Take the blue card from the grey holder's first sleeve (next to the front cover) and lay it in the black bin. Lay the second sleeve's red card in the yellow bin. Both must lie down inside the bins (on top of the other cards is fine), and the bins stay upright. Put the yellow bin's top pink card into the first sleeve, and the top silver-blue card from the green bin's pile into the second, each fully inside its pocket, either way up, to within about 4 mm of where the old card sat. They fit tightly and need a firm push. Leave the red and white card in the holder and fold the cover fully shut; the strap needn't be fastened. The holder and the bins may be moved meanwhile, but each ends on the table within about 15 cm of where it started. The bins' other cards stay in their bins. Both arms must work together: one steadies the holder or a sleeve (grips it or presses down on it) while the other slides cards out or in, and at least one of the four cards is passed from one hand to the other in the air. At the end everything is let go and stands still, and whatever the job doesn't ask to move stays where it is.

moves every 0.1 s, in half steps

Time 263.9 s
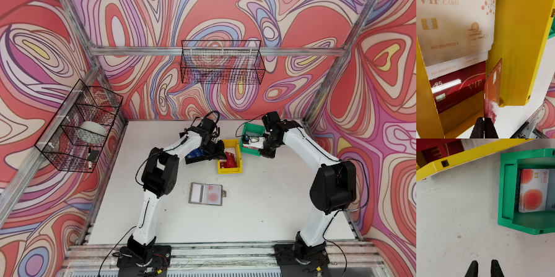C550 R566687383491595529526474593012 L525700382566575498575435507000

R516540552488502485494 L500530523506496507500
R511538551488502487500 L500530523506496507500
R514534531489502488500 L501528518505496505500
R516534521487502489493 L502518514505496503500
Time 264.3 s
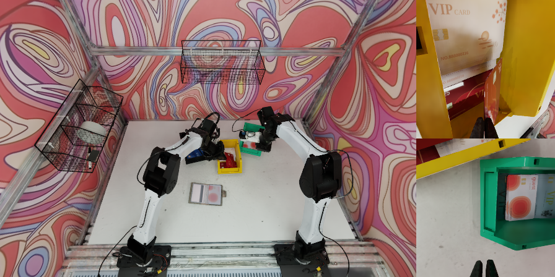C550 R564690391493596528525475593003 L524703384564577500577436506000

R515532517487502489493 L503504510
R514532521489502490500
R514536515489502490500
R517536508487502491500 L499502496
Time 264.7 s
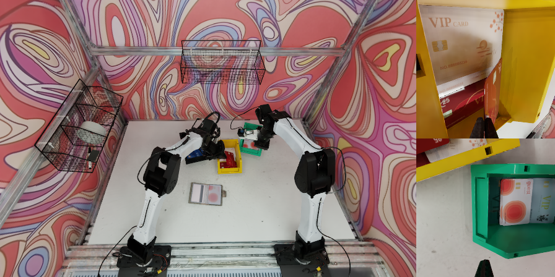C550 R563691395494596527525475594000 L525703386564577503577436505000

R515532509489502490500 L498502494
R515532511489502490500 L498502494
R515532509489502490500 L498502494
R517532508489502490500
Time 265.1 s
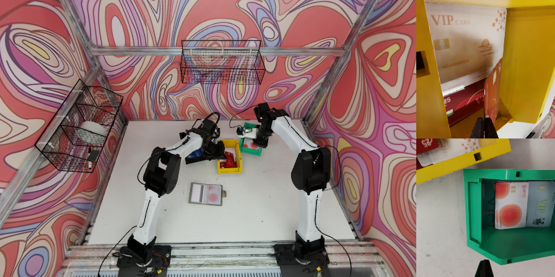C550 R563691398495596526525476594000 L525704385563577502577437506000

R517532502489502490500
R517530495489502490500
R519530493490502492500
R519528493492502492500
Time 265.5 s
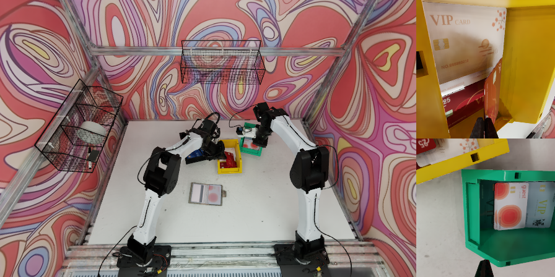C550 R563692399495597525525477594000 L525704385563577502577437506000

R517528494492502492500
R517528494492502492500
R515526494492502492500
R513522495493502496500
